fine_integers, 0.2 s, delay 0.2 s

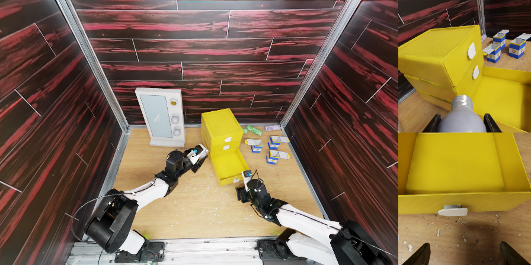R 265 -180 62, 71 16 -68, 22 -98 0, 68. L 374 32 209, 68 -71 -21, -74 -64 -23, 41. Camera -76 60 882, 66 -2 -75, -2 -100 1
26498,-18033,6191,-27830,-3086,-12096,6790,37381,3210,20931,19102,-10931,17058,4150

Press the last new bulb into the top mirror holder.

27419,-16353,5163,-28354,-3487,-10869,6756,40438,7368,25163,19772,-10175,18483,3413
